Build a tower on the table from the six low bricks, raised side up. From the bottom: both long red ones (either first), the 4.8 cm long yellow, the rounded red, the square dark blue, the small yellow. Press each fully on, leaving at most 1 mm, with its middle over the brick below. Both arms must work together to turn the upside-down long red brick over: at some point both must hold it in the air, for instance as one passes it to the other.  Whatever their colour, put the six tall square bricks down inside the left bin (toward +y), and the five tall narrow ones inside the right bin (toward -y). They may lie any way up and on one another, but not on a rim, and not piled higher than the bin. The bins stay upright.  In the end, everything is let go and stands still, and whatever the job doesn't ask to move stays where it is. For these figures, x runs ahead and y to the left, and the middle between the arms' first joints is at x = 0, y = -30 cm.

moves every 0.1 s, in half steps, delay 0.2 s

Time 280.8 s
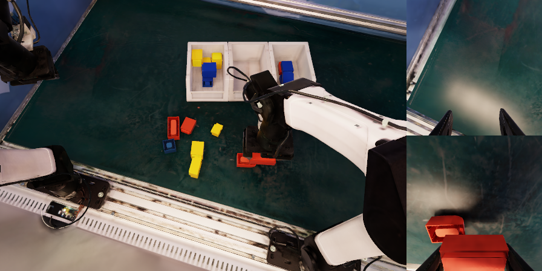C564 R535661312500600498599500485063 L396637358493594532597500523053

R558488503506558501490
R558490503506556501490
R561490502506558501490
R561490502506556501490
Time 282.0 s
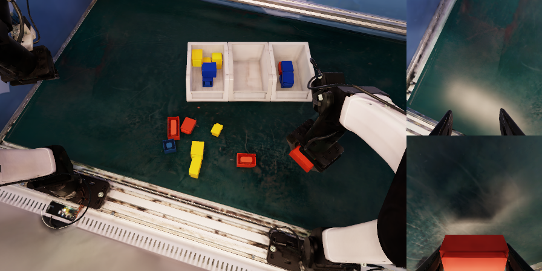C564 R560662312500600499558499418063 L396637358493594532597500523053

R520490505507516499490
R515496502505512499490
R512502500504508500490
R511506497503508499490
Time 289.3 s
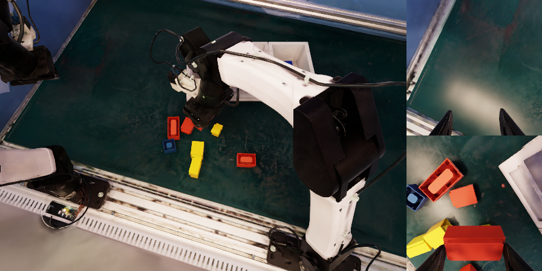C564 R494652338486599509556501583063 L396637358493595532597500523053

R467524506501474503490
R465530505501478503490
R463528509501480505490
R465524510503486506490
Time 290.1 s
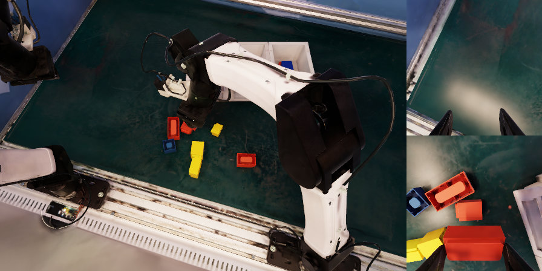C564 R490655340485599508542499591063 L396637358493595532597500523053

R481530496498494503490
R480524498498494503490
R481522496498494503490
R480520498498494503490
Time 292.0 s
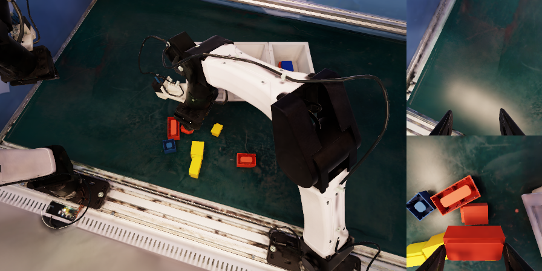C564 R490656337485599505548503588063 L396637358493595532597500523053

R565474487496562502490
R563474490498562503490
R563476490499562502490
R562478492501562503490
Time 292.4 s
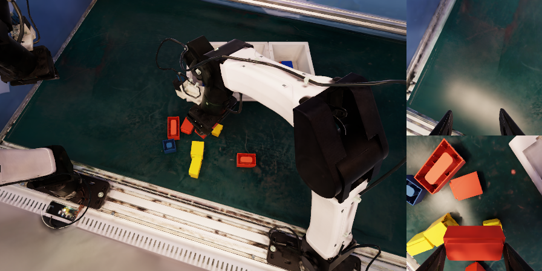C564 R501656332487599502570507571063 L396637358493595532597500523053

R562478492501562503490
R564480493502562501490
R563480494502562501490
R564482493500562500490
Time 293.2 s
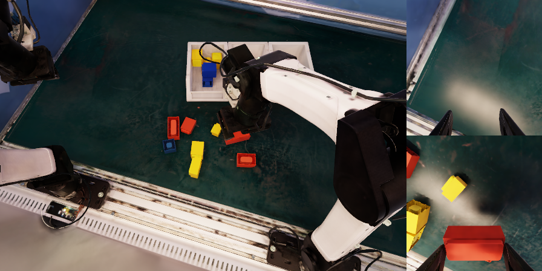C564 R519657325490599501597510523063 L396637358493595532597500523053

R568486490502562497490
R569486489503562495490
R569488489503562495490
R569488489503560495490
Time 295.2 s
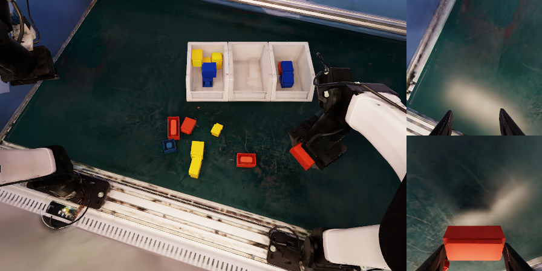C564 R559659313497600502553503415063 L396637358493595532597500523053

R522506494502512492490
R520508493500512491490
R520504497502510492490
R521500500502510492490
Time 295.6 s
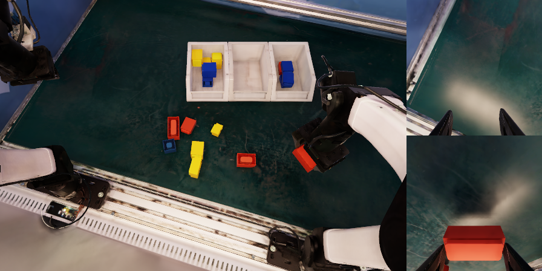C564 R560660312497600502550503413063 L396637358493595532597500523053

R519498499501508494490
R517496498499508493490
R518496497499506493490
R516496496499506493490
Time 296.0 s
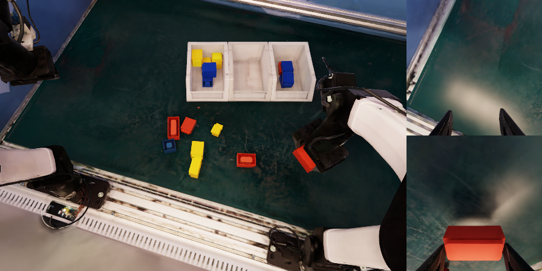C564 R561661312497600503549504413063 L396637358493595532597500523053

R516496496499506493490
R514496496499506493490
R511496497500504496490
R506496497
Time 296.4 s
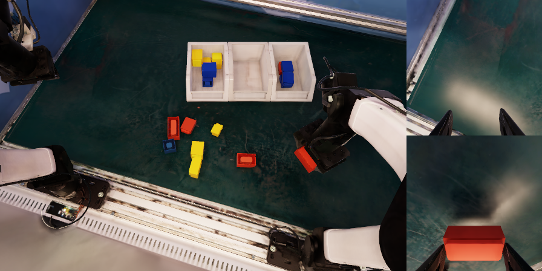C564 R562661312500600503547502412063 L396637358493595532597500523053

R504496498
R499496497
R498498496
R498500496
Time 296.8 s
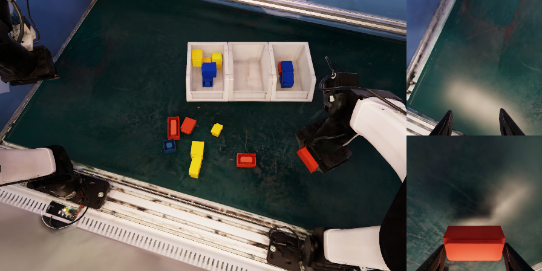C564 R563661312501600503546502411063 L396637358493595532597500523053

hold
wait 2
R495516504501496498490
R493532508504494498490
R494538506
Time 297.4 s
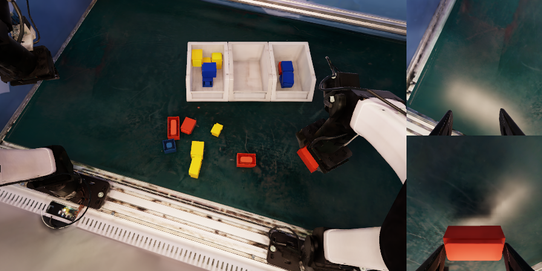C564 R563661312501600503546502411063 L396637358493595532597500523053

R497536510503496499490
R498526515
R498522515
R498518512
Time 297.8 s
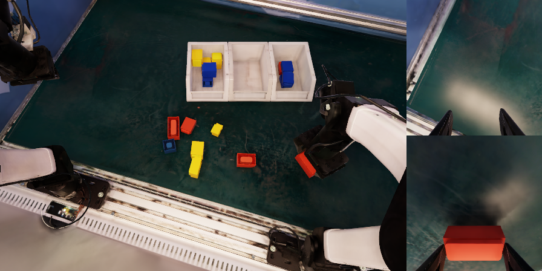C564 R563666310501600502546501411063 L396637358493595532597500523053

R498520508
R498516508
R498512508
R499508511500498500514
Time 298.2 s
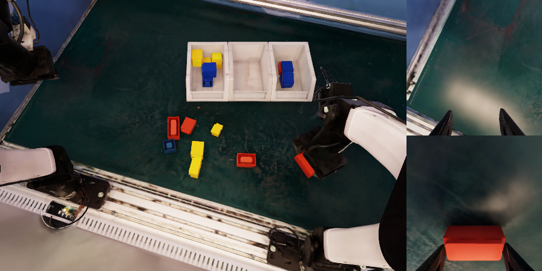C564 R563667310501600503546502411063 L396637358493595532597500523053

R497506510498498499511
R498506508498498499507
R499504506
R499486506
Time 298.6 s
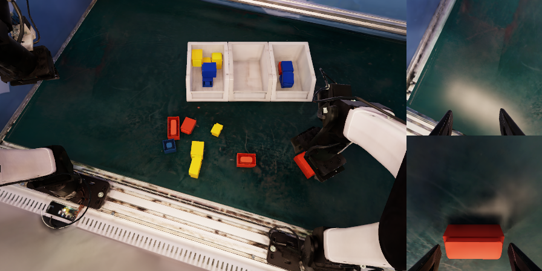C564 R563668310501600502547501412074 L396637358493595532597500523053

R498470503498498499500
R487452511500488500500
R477440517502478501500
R460450521503464502500
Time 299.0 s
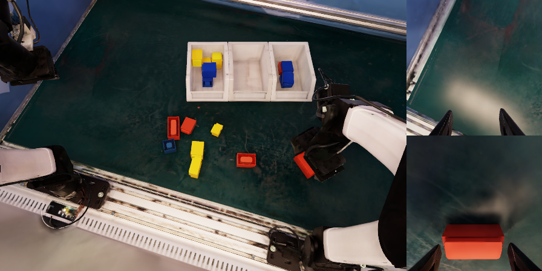C564 R562666311501600501547500412074 L396637358493595532597500523053

R450466520503454502500
R441480519501448503500
R440484521501446503500
R439486525501446505500
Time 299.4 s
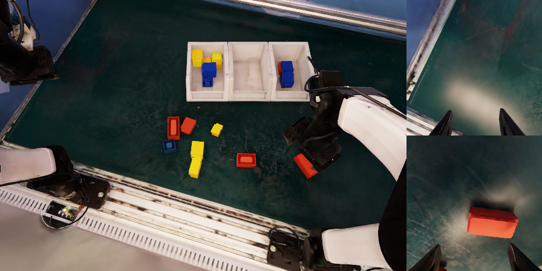C564 R554660314501600504567502425074 L396637358493595532597500523053

R439488525501444505500
R439488523501444507481
R438488524501444507481
R436488523501444507491
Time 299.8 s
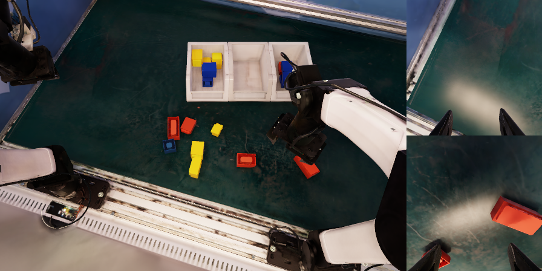C564 R547659317500600504582503443064 L396637358493595532597500523053

R435488525501444505500
R434486522503442506500
R433486524503442506500
R433488521503442506500
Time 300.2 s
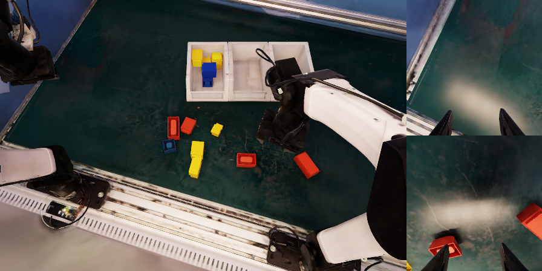C564 R537658321497600505595504468055 L396637358493595532597500523053

R432488523503442506500
R432488523503442506500
R432488523503442506500
R432488523503442506500
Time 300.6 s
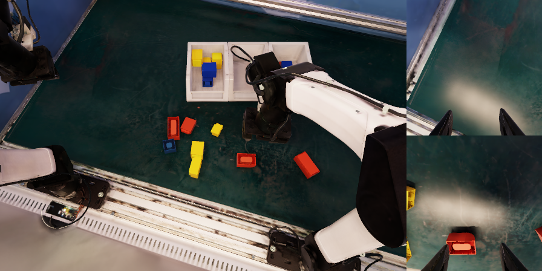C564 R528657324495600506600506495055 L396637358493595532597500523053

R431488520501440505500
R431488520501440505500
R431488520503440506500
R432490519504440505500
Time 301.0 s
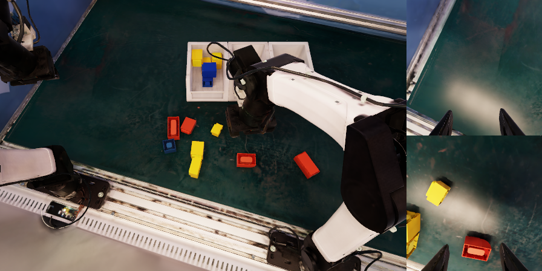C564 R519656328492599507597506523055 L396637358493595532597500523053

R433490517504440505500
R432488519504440505500
R432488519504440505500
R432488519504440505500
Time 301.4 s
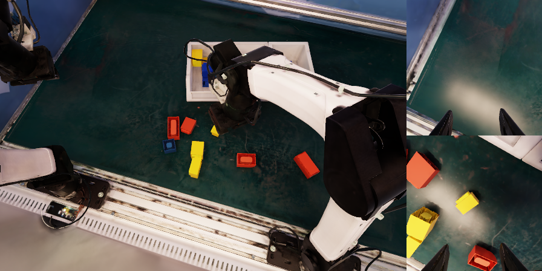C564 R509655332490599507587505549055 L396637358493595532597500523053

R433490517504440505500
R434492515504440505500
R432492514505440503500
R433490517505442503500
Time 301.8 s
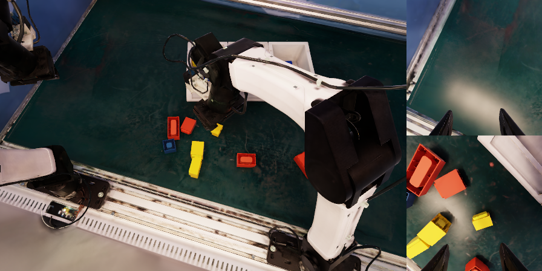C564 R500654336488599508570503571055 L396637358493595532597500523053

R436490516504446505500
R455492511502460504500
R466504504501468505500
R472514500500476504500
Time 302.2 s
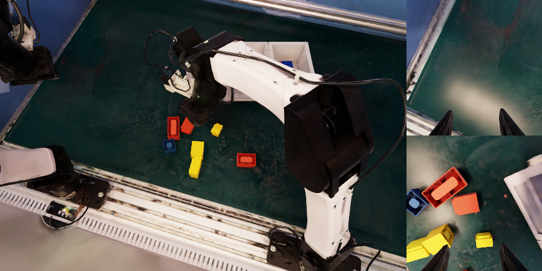C564 R492653340486599509551499586055 L396637358493595532597500523053

R471520502500478504500
R469520505501482505500
R472518505501486507500
R475514504502490508500
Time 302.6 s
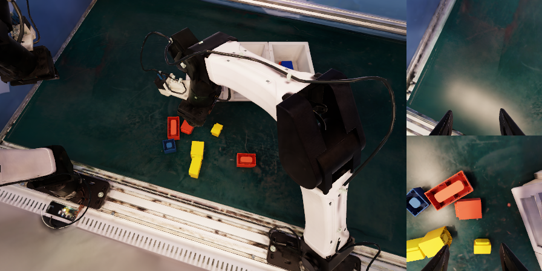C564 R490656339487599507543499590055 L396637358493595532597500523053

R478516502501492507500
R483522497499494506500
R485522494497494505500
R486520492495494504500
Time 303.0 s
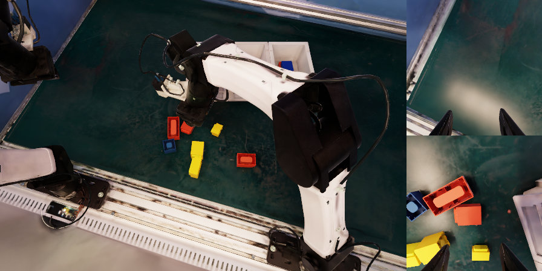C564 R489657340485599509541498591055 L396637358493595532597500523053

R484514496497494505500
R484510496497494505500
R484510496497494505500
R485510494497496505500
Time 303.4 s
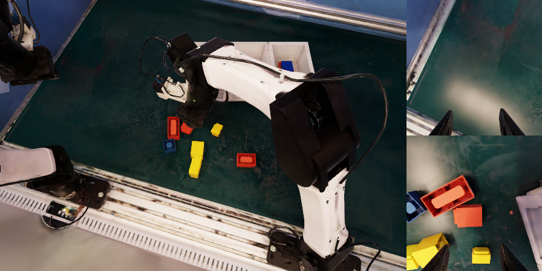C564 R489658340486599509541498591055 L396637358493595532597500523053

R487508495497496505500
R492504498
R497502498
hold
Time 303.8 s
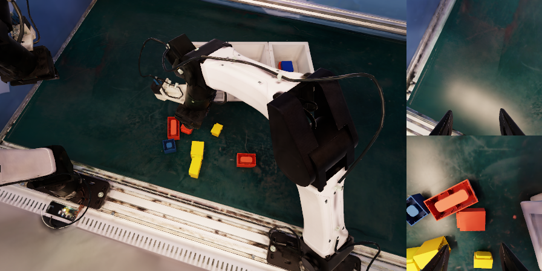C564 R488659340483598507539500592055 L396637358493595532597500523053

hold
hold
hold
R497522501
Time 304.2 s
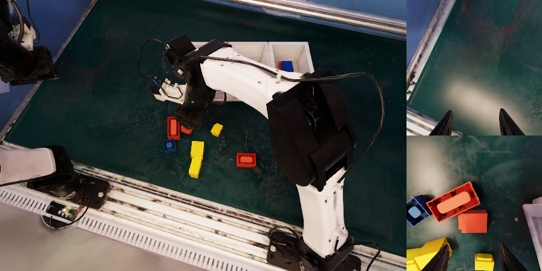C564 R487659339483598507539500592055 L396637358493595532597500523053

R492542502504500500500
R492552502
R495548501503500499500
R493532508
R496524511
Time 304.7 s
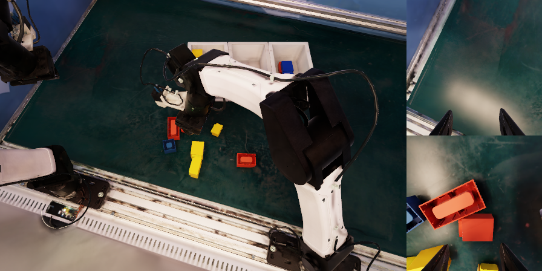C564 R487667338484598505538501593055 L396637358493595532597500523053

R498522508
R500524504503502499500
R500518504
R499508506
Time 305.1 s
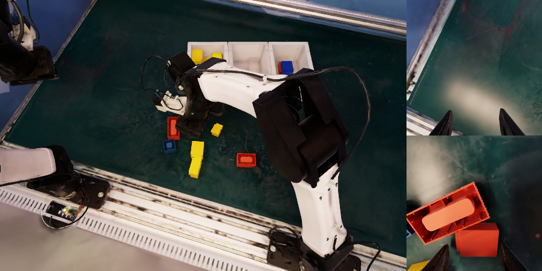C564 R487671338483598506538501593055 L396637358493595532597500523053

R499502506
R500500504
R500500504
R500500504
R501500503501500498460
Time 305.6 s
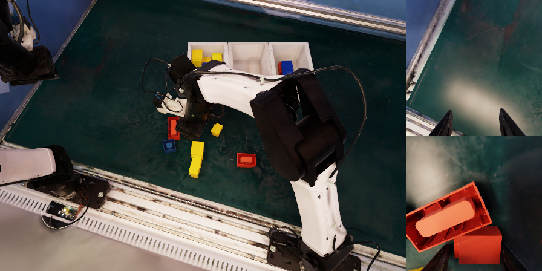C564 R487672339483598507538500593055 L396637358493595532597500523053

R503500502501500498460
R503500499499500497460
R504500498499500497460
R505486496498500496460
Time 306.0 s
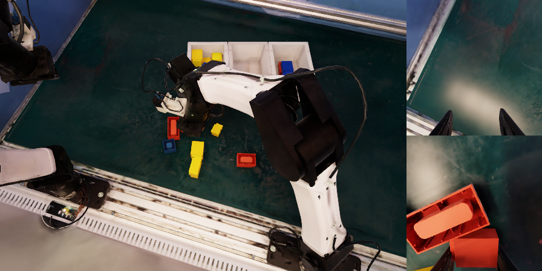C564 R487672339483598507538500593042 L396637358493595532597500523053

R507472492
R504436493
R502398497
R500356504
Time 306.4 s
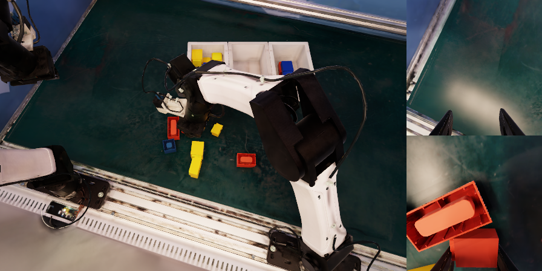C564 R488672337485599505538501593042 L396637358493595532597500523053

R503330502501502503490
R536340514502516501490
R568364525500530500490
R594414528497538498490
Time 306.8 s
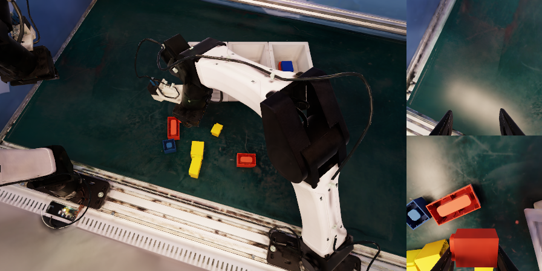C564 R486651341484598507539500592042 L396637358493595532597500523053

R606448540497544498490
R592462536500540500490
R579462538503538502490
R576462541505538503490
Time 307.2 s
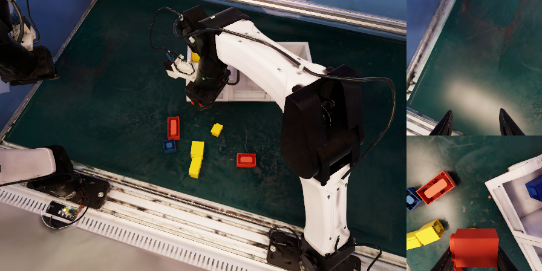C564 R499647347487599507556501583042 L396637358493595532597500523053

R572462539508536502490
R578462545508538502490
R582462547508540502490
R577460546508538502490
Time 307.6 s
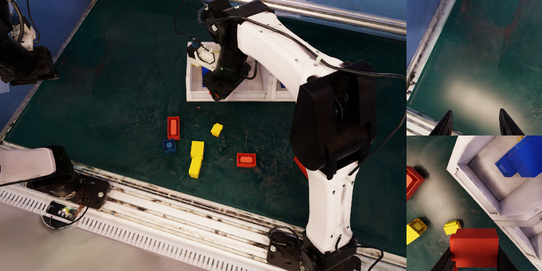C564 R510647353489599509569501572042 L396637358493595532597500523053

R578464549508540502490
R581470548508540502490
R576480544504538500490
R579488543503538499490
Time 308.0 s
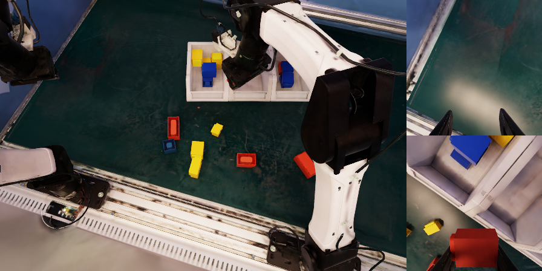C564 R521644360490598514582500557042 L396637358493595532597500523053

R582490547503540499490
R577488542503538502490
R581484544503538502490
R584484543503540502490
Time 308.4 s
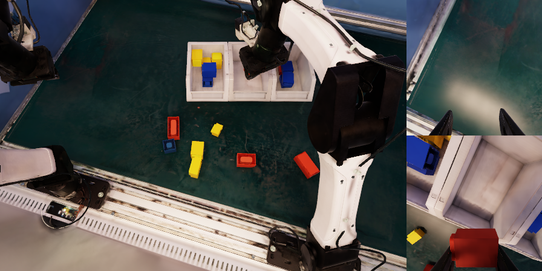C564 R533645367493598517591499541042 L396637358493595532597500523053

R577484542504538500490
R578486537504538500490
R575486534503536502490
R570486531503534502490
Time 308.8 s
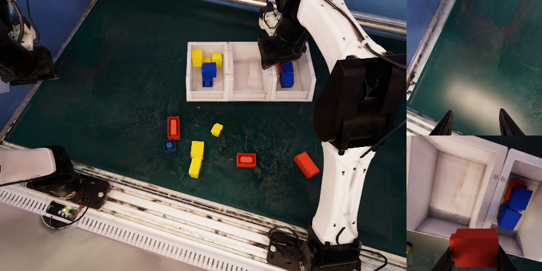C564 R544645374496598519597499523042 L396637358493595532597500523053

R554486522502526501490
R544490516500522500490
R539492513500518500490
R537492512500518500490
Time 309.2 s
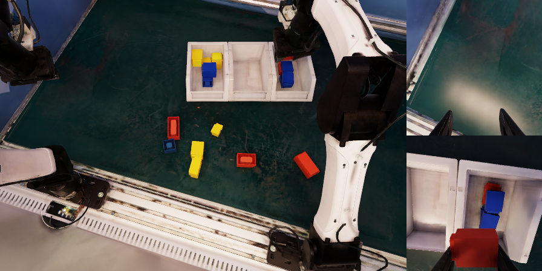C564 R552645379498598521600500510042 L396637358493595532597500523052

R538492510500516500490
R538490510500516500490
R529488505500512500490
R523492504498508499490
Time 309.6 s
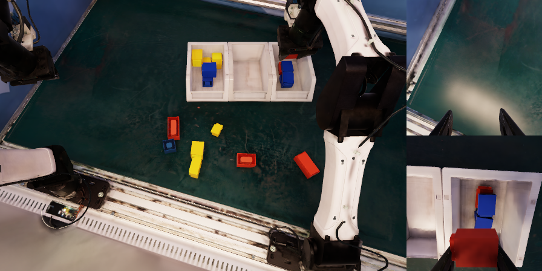C564 R555646381499598520600501504042 L396637358493595532597500523052

R520496502498506499490
R518500505498506499490
R519502504498506499490
R519496504498506499490
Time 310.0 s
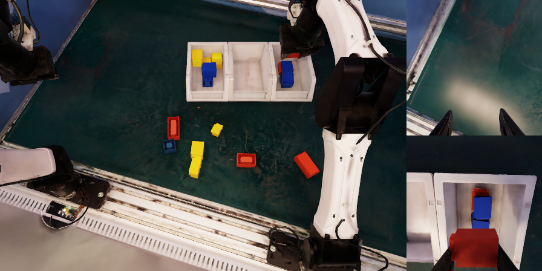C564 R556647382499598519600501502042 L396637358493595532597500523052

R521490500
R519484499
R520484497
R519484499
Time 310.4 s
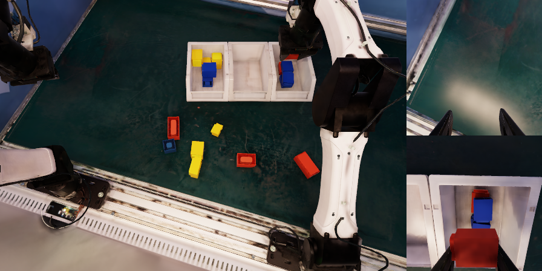C564 R556649383499599517600501501042 L396637358493595532597500523052

R518484501
R516486500
R510492499
hold
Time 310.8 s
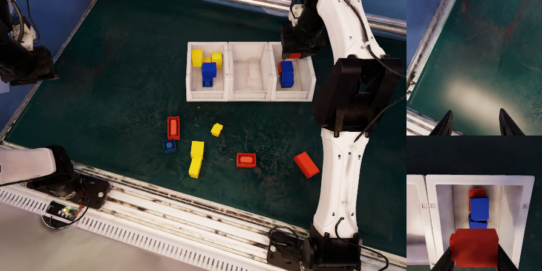C564 R558647383499598518600501500042 L396637358493595532597500523052

hold
hold
hold
hold
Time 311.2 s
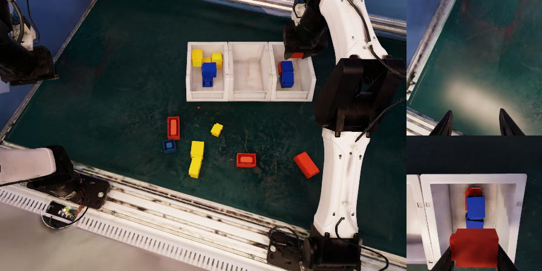C564 R559647382500598517600500499042 L396637358493595532597500523052

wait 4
L524504491501502498500
L548508481503504499500
R500512509503500502490 L571514472503506499500
R499526518505500503490 L581518468503504499500
R499540522506500506490 L573518468503500499500
R497548521506500506490 L572520467503498499500
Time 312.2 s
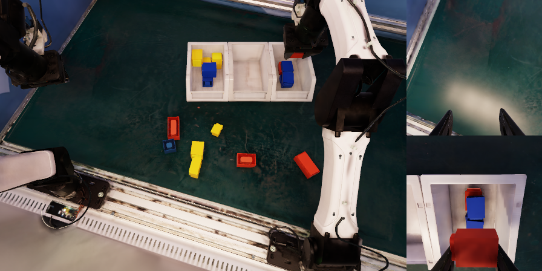C564 R559648383500598518600500499042 L407638355495594535599499516052

R498556520504500505490 L570520466503496499500
R498554520 L567520467503494499500
R498544515502500504490 L566520469503492499500
R500542509 L565520470503490499500
